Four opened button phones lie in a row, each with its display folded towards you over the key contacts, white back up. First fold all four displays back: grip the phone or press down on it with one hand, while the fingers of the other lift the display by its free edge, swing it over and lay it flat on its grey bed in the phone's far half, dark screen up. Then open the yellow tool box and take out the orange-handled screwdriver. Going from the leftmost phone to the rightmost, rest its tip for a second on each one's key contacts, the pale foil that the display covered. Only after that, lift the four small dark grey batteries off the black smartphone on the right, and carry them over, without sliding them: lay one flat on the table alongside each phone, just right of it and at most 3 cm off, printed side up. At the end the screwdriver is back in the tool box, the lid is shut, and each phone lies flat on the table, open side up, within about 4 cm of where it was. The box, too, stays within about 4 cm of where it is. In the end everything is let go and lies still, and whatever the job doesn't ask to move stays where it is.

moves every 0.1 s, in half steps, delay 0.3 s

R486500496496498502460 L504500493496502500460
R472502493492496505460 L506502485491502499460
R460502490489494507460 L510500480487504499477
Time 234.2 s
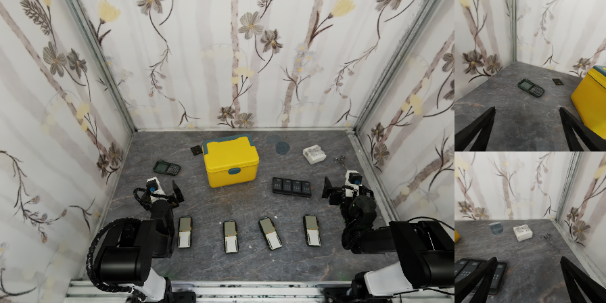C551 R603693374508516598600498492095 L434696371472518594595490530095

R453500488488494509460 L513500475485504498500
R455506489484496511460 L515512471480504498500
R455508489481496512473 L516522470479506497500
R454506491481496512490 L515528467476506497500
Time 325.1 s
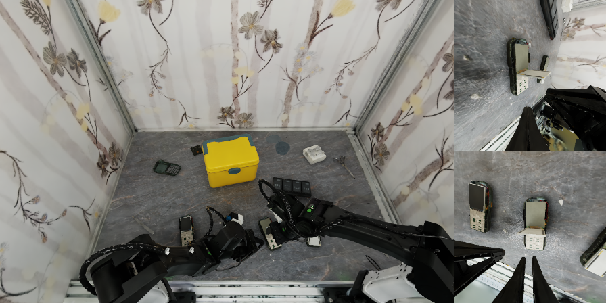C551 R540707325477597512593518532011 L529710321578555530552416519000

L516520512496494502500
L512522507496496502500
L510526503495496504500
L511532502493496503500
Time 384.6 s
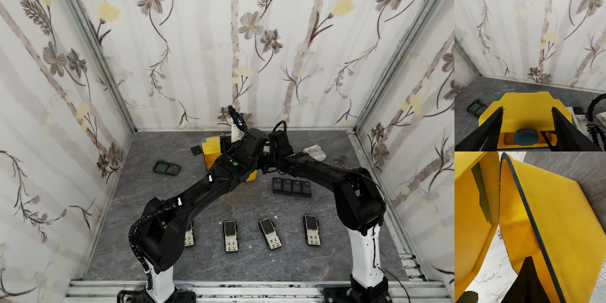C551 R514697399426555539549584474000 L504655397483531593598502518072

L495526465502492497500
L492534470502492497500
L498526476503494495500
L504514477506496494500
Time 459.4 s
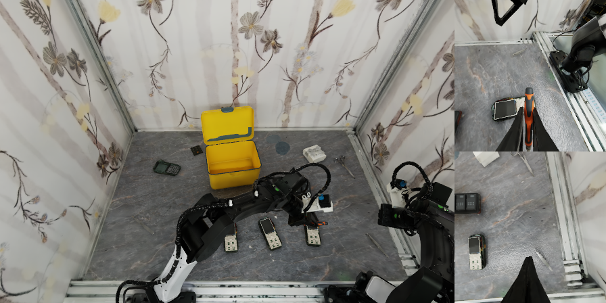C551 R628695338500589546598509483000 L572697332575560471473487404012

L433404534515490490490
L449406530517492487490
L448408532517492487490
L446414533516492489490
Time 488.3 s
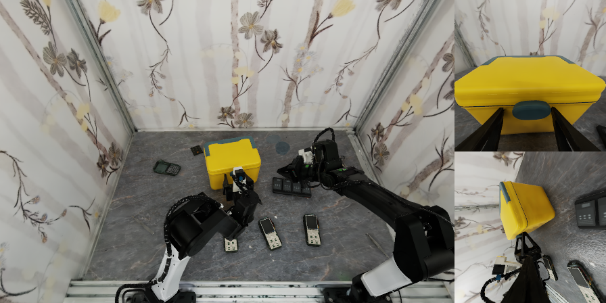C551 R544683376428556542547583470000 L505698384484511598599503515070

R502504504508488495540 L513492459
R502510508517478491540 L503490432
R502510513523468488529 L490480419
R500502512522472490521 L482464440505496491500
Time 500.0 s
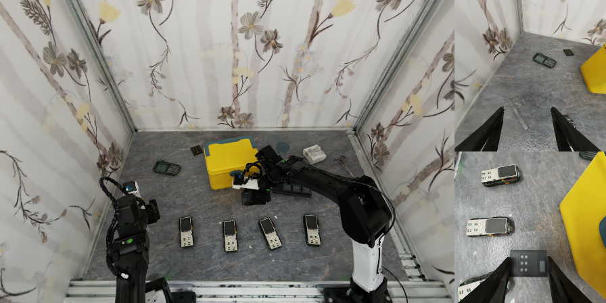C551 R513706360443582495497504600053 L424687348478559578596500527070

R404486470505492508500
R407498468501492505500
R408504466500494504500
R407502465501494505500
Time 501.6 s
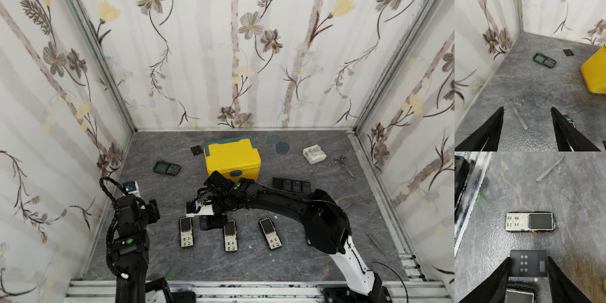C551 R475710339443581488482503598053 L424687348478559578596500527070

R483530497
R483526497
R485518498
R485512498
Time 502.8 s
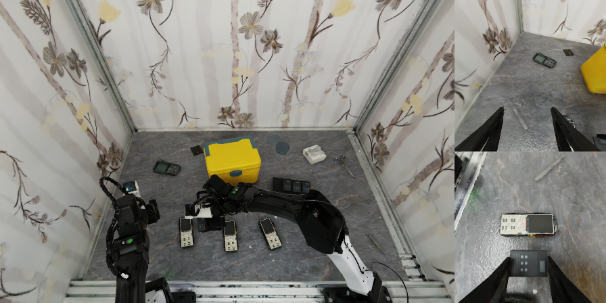C551 R473715339441580488482501598053 L424687348478559578596500527070

hold
R498512496
R496526495500502500500
R497528493
R500534493
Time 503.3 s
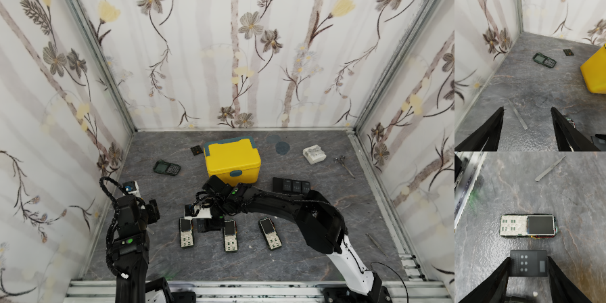C551 R473715339441580489482501598053 L424687348478559578596500527070

R501530498
R501526503
R501518503
R501518503
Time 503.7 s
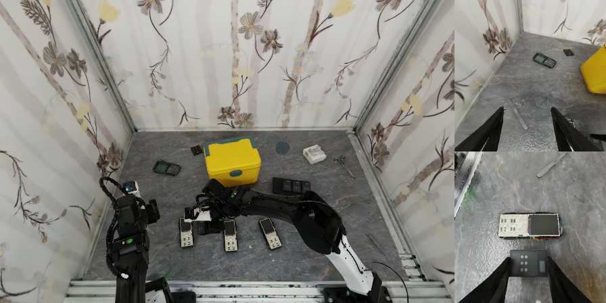C551 R472719338441580488483502598053 L424687348478559578596500527070

R503518502
R503522502
R504522500
R503520502
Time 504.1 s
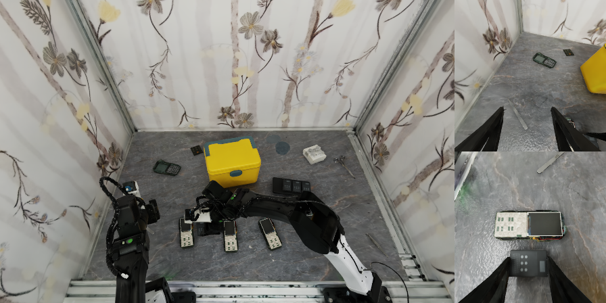C551 R472722338441580488483501598053 L424687348478559578596500527070

R503514502
R503508502
R504506500
R504506500
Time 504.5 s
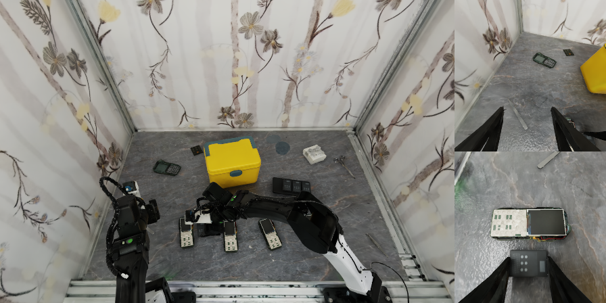C551 R472724338441580488483501598053 L424687348478559578596500527070

R504506500
R504506500
R504506500
R504504500
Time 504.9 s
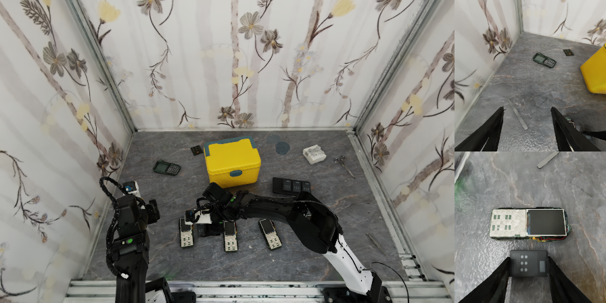C551 R472724338440579489483501598053 L424687348478559578596500527070

hold
hold
hold
R499500502500502500515
R499498502500502500515
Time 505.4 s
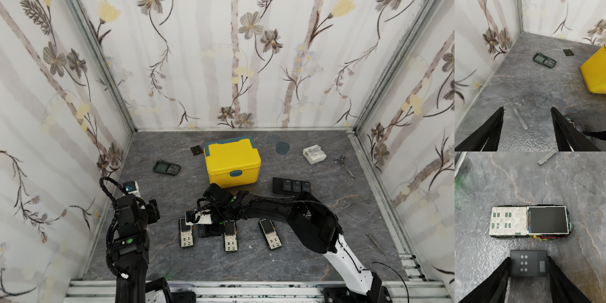C551 R472725338441580489483501599053 L424687348478559578596500527070

R500498500500500500509
hold
hold
hold
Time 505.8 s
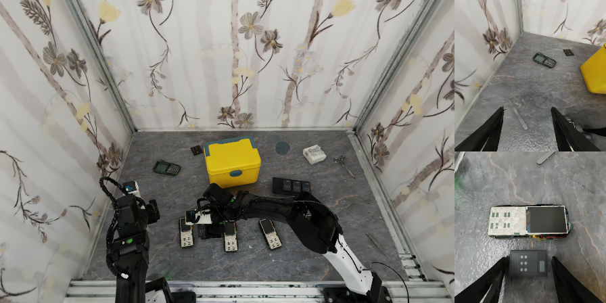C551 R472725338441580489484501599068 L424687348478559578596500527070

R500476500
R500456500
R500434500
R497412501
R496400502
R493392503503500507500
R515400506504502505500
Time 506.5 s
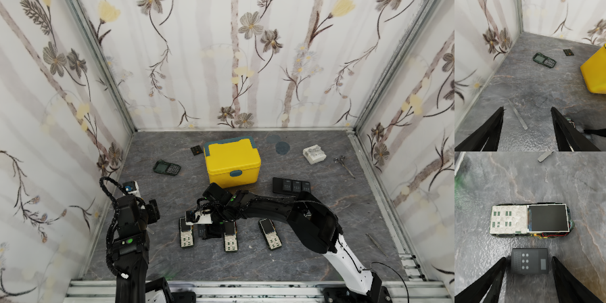C551 R473725338443581488484503599068 L424687348478559578596500527070

R536414510503504502500
R562426516504506498500
R584438520504508493500
R593448528503508490500
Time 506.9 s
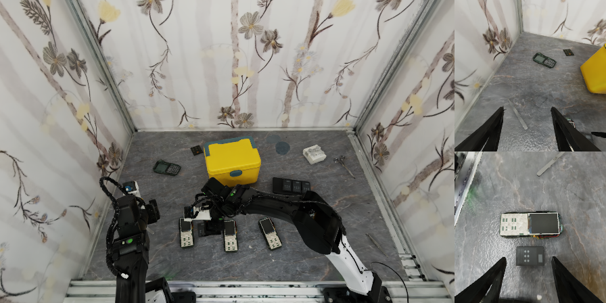C551 R473716338443581488484503599068 L424687348478559578596500527070

R595452531505508491500
R595454531505506491500
R596456530505506491500
R571460521504502493500
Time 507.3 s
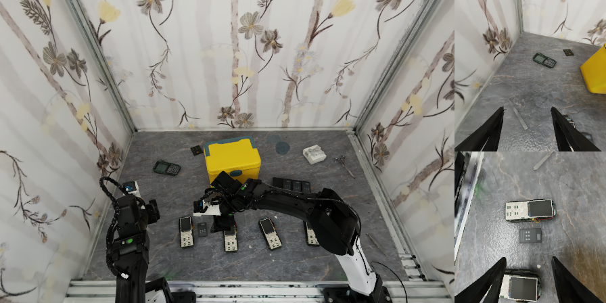C551 R484711340446584490488504599068 L424687348478559578596500527070

R572464524504502493500
R575468526504502493500
R589470530503504490500
R574468524504502493500
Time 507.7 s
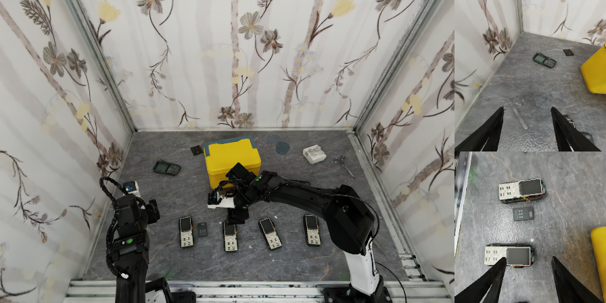C551 R496708345450586493494505600068 L424687348478559578596500527070

R574468528504502493500
R577472527505502491500
R588476532503502490500
R573476522502502492500
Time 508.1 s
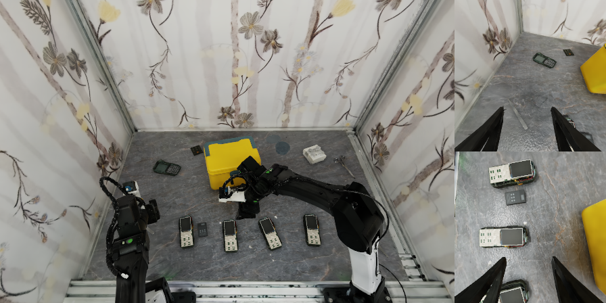C551 R507707351454588495498505600068 L424687348478559578596500527070

R575474526502502492500
R576474525503502490500
R585474530503502490500
R568472522504500493500
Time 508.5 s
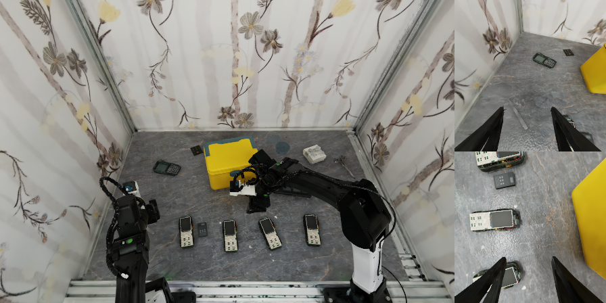C551 R518707356457590496502505600068 L424687348478559578596500527070

R571470529505502491500
R572470531505502491500
R580470538504502489500
R562468532504500493500
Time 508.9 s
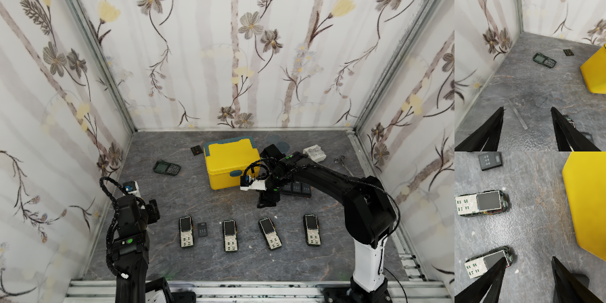C551 R528708362462592498505505600068 L424687348478559578596500527070

R564474541505502491500
R567484540502500489500
R576492545500502488500
R559498533497500489500
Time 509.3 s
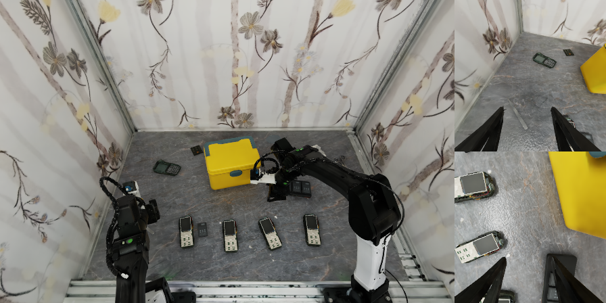C551 R538706368465594500509503600068 L424687348478559578596500527070

R565504532496502488500
R562504532496502488500
R564502538497502489500
R554502530496500491500
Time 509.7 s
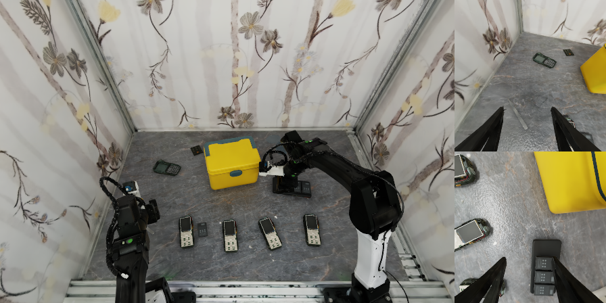C551 R548706376469595503512501599068 L424687348478559578596500527070

R548508522496500491500
R537512513495498492500
R533514511495498492500
R527512509496498495500
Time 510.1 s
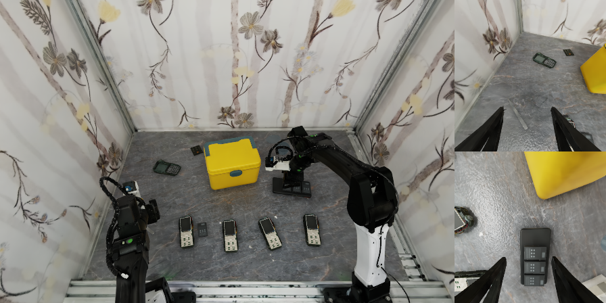C551 R555707382473596504515500599068 L424687348478559578596500527070

R522510506
R518510501
R513510501
R510516499
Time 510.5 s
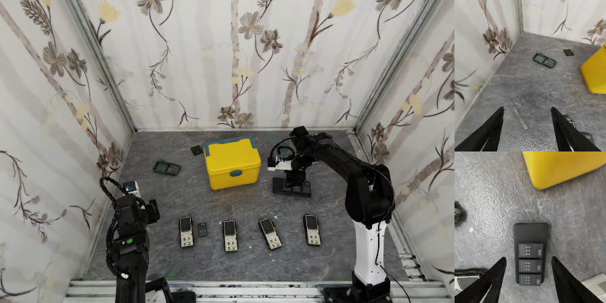C551 R558710384476597503515501599068 L424687348478559578596500527070

R512522496
R511524493
R511518493
R512510496
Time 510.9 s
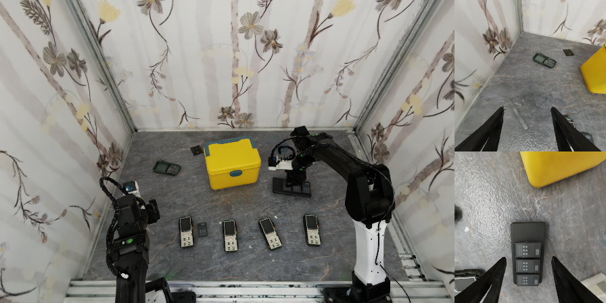C551 R559711385476597504515499599068 L424687348478559578596500527070

R510506494
R511506493
R511506493
R510506492
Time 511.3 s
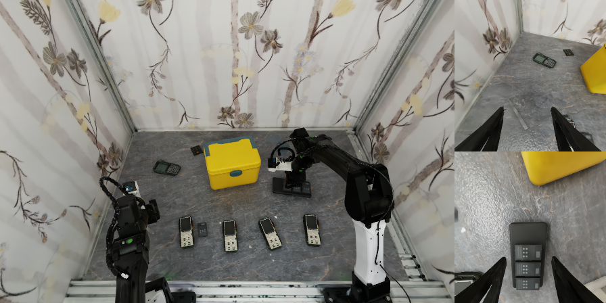C551 R559713385476597504515500599068 L424687348478559578596500527070

R505504491
R502502492
R500500496
R499500497
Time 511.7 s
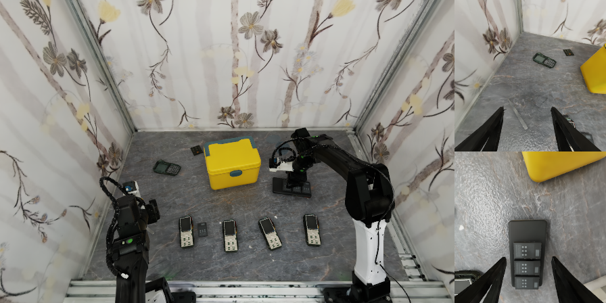C551 R560714385476597504515500599068 L424687348478559578596500527070

hold
hold
hold
R502512501503502499500
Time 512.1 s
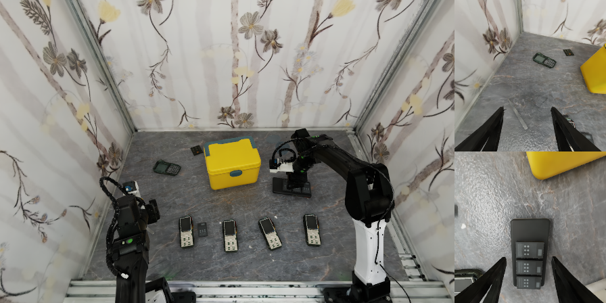C551 R561714384476597502514502599068 L424687348478559578596500527070

R503522502504504498500
R505524503505504499500
R501518510507504500500
R498512515508502502500
R497512517508502502500
